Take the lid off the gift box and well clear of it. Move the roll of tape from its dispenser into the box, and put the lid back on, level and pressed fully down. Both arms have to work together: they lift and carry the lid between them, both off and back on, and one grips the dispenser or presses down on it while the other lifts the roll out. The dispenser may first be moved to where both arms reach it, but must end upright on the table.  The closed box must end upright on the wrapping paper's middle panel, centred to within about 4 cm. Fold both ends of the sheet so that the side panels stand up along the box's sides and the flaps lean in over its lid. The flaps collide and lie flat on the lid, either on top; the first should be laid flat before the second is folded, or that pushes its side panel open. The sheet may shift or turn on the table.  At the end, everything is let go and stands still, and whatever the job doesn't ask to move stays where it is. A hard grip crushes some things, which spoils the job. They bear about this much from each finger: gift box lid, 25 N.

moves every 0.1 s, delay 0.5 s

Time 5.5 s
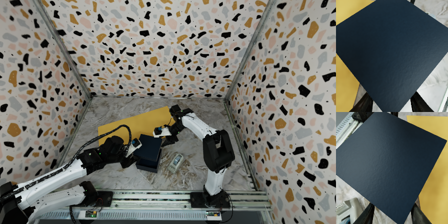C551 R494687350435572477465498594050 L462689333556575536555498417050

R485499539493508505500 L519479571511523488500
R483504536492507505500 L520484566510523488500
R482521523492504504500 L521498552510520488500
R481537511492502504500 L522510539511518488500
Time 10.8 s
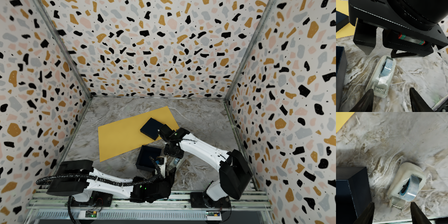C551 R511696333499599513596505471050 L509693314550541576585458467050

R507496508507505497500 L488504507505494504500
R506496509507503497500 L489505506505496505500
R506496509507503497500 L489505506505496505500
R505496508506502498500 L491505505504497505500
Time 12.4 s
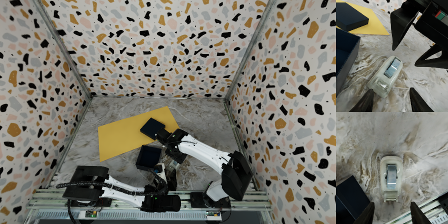C551 R516693328511599512581498442050 L507696313534535588587454485050

R501511502 L504512507499501499460
R503521504499502500500 L508524514499501499469
R504529505498503500500 L511532521499501498489
R504531506 L512532520498501498500
R502530506 L512526514498501496500
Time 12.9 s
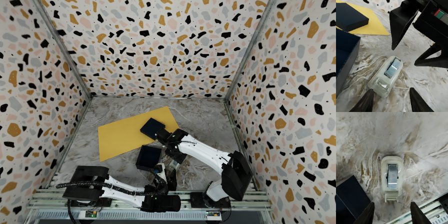C551 R516693329510599513581499442050 L507696313534535588588454484041

R500524505 L511519505497503497500
R500520503 L507522501495504500500
R500513502 L504526500493505503500
R501510501 L502529499492506505500
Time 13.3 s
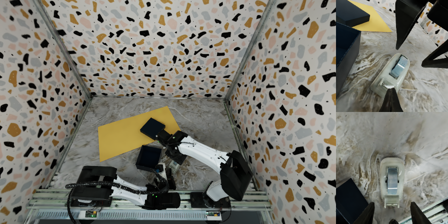C551 R517698329510599513580499441050 L507705317532535588589458484000

R502508500 L502529499491506505500
R503508499497499498500 L502528499491506505500
R504508498497499498500 L502528499491505506500
R504508498497499498500 L502529499491505506500
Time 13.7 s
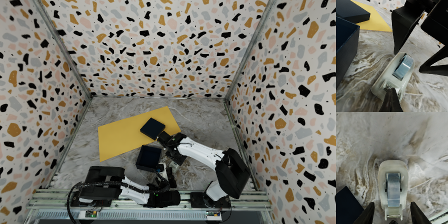C551 R517704331510599513579500439050 L508708319532532589588456484000

R503507498497499498500 L502528499491505506500
R502504498 L502528499491505506500
R500502499 L502528499491505506500
L503528499491505506500
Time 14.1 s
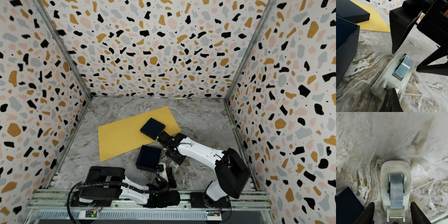C551 R516704331509599514579501439050 L508708319532531589588456484000

L503528499491505506500
R500500499500501500460 L503528499491505505500
R500500499500501500460 L503528499491505505500
R500500500500501500477 L503528499491505505500
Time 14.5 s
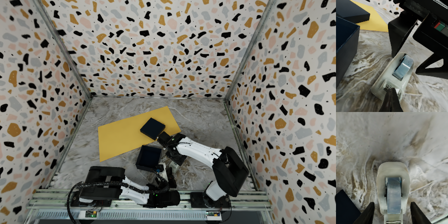C551 R517706331511599512580498440050 L508708319532531589588456484000

R500500500500501500493 L502528499491505506500
R501500500500501500493 L502528499491505506500
R500500500500500500493 L502528499491505506500
L502528499491505506500
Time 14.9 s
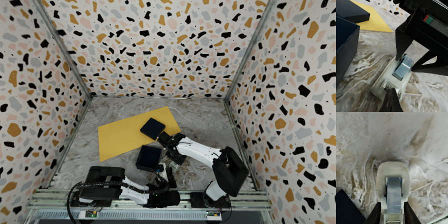C551 R517706331511599511580498440024 L508708319532531589588456484000

L502528499491505506500
L503528499491505506500
L503528499491505506500
R500496500 L503528499491505505500
R500492500 L503528499491505505500
R500482500 L503528499491505505500
R500472500 L502528499491505506500
R499463501 L502528499491505506500
R500459500 L502528499491505506500
R502468499 L502522498492505505500
R502478499 L501515496493504504500
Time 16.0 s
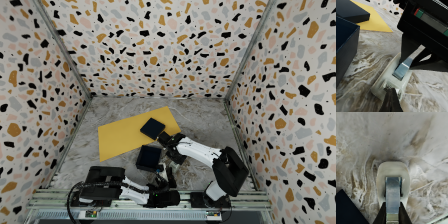C551 R517706331511599511580498440016 L508708319532531589588456484000

R502487498 L497497493497503503500
R501490499 L495478490500502501500
R499490501 L484457501499513507500
R498491502502500502490 L477436515499524510500
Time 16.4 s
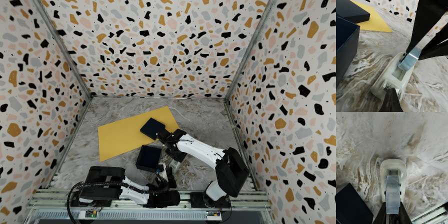C551 R517698331511599511580497440016 L508708319532531589588455484000

R498493502 L468437534498533513500
R499497501 L469448550499538514500
R499494500 L470474554499543517500
R498490500501499500490 L473491549500547520500
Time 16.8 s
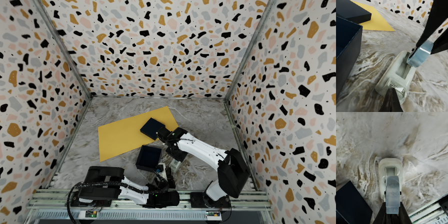C551 R517696330512599510580496440016 L506708318532533589590461482000

R482479501504490500490 L477500545500549518500
R469471500506481498490 L478505541499550516500
R450476500507474497490 L478508539499550514500
R440488501508470494490 L481504541500550511500
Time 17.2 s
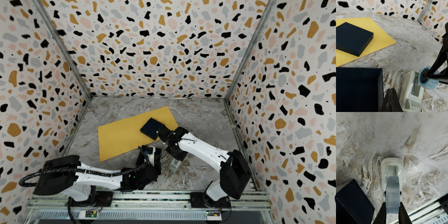C551 R517694331511599511580498440016 L490691333544541580589471465000

R437504501507471491490 L481506541501550510500
R436510503508472491490 L478510540501548509500
R442508505509475493490 L479514533501544508500
R448505506509477495490 L480517527501540506500
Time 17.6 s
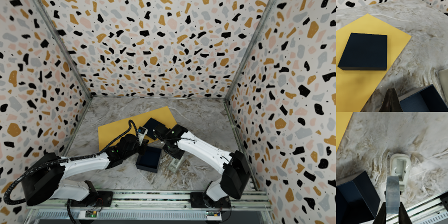C551 R510685331506598517586504448016 L472695356554557562580487441000

R462503507508483496490 L488512513500533503500
R472503507507487497490 L494506505500525500500
R484505506505492497490 L501496496500517497500
R491507505504495497490 L505490494501511495500
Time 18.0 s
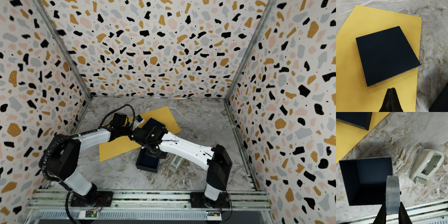C551 R489684330504597523597502476016 L461701377562569537556495417000

R493507504503497497490 L506487497501507494500
R494508504503497498490 L506487500501504493500
R494507504503497498490 L506486502501503493500
R494508503503497498490 L507486504502502493500
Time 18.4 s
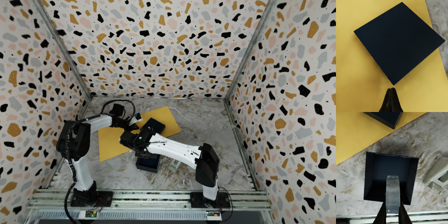C551 R478683330502596529600501492016 L454709385563575519532498405000

R496508502502498498490 L506487504501502494500
R497506502 L504491502501501495500
R499503501 L503494501501500497500
hold
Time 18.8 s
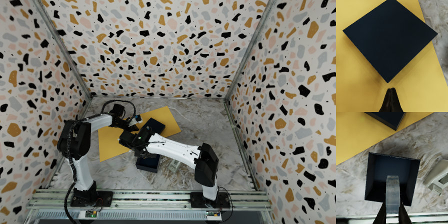C551 R477683331502595530600500494016 L454710383563576515526497403000

R501502500
R502502499
R502502499
R502502499
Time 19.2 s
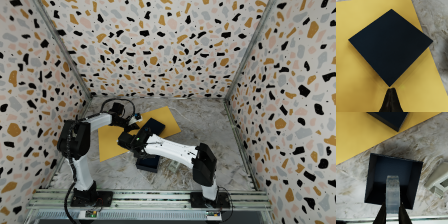C551 R476684331503595532600499496016 L455707384567573514524497403000

hold
hold
hold
hold
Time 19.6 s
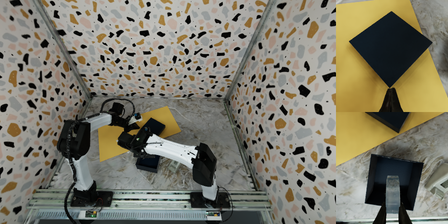C551 R476685331502595532600499496016 L456706384568572515524498403000

hold
hold
hold
L499498501
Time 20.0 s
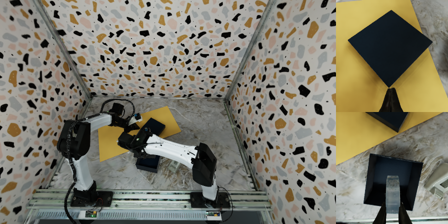C551 R476685331503595532600498496016 L456707384568572515524497403000

L499498501
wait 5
R500508500 L500500500500501500540
R500518500 L500500500500501500540
R499534500 L500500500499501500536
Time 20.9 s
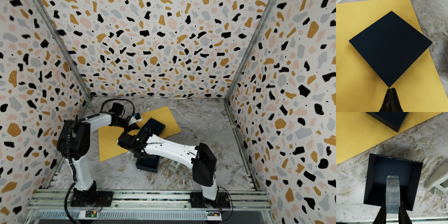C551 R476685331503595532600498496016 L456706384568572515524497403000

R497544501 L500500500499501500511
R494546502501500503490 L500500501500500500505
R491544503502500504490 L501500501
R488531504502500505490 L501500501
R488521504502500505490
R489509504502500504490
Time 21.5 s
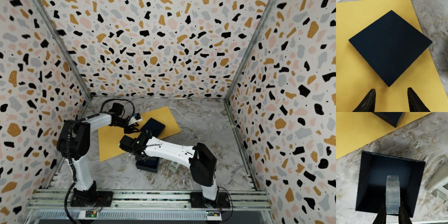C551 R478693331506595531600495496016 L455707384568572515524497403047

R491504503501500503490
R495503501
R497503501
R498503500
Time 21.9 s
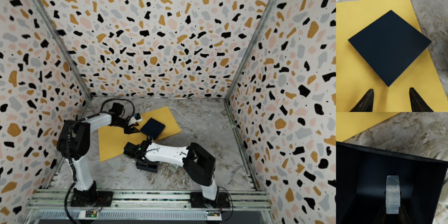C551 R479706330505595531600495496016 L455706384568572514524497403050

R498503500
R498502500
hold
R498499500
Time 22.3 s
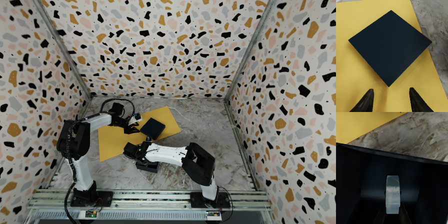C551 R477707331503595532600498496016 L455706384568572515524497403050

R498498500
R498498500
R498498500
R498498500
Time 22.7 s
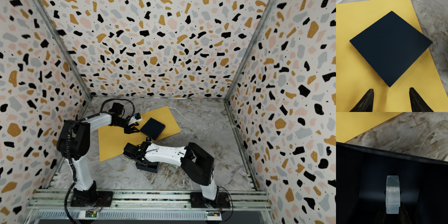C551 R477708331504595531600497496016 L456706384568572515524498403050

R498498500
R498498500
R498498500
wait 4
R500500500500500500534
R500500500500500500534
R500500500500500500524
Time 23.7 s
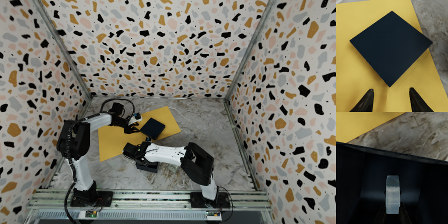C551 R477708331503595532600498496016 L456706384568572515524498403050

hold
hold
hold
R500493500
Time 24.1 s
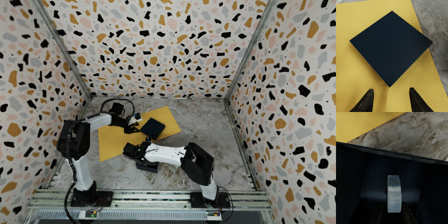C551 R477708331503595532600498496037 L455706384568572515524498403050

R500485500
R501466501
R504450500500499500500
R510450509503486503500
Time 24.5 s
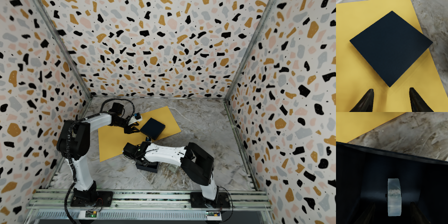C551 R477708331503595532600498496049 L455706384568572515524498403050

R517455518507473506500
R523472531509462507500
R521487542511457509500
R514501551512452510500
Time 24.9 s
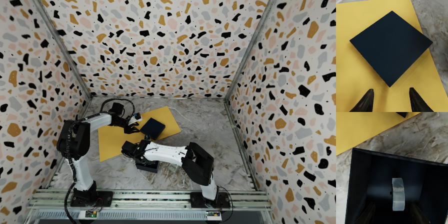C551 R474703332502595532600500496049 L455706384568572515524498403050

R508508554513448512500
R505509558515445515500
R503508560517444518500
R503510562518442519500
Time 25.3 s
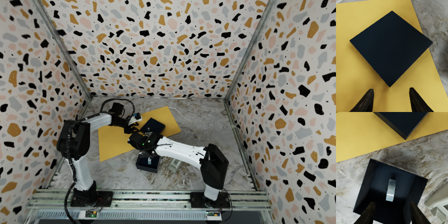C551 R480690338488593536598506518049 L455706384568572515524498403050

R503517561517441518500
R504517558517441518500
R503509558519441520500
R503502547518445520500
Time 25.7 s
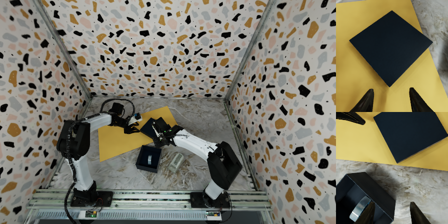C551 R491695356467588533583511554049 L455706384568572515524497403050

R505502534515449519500
R504502512509460515500
R503501498504470512500
R501499485499480509500
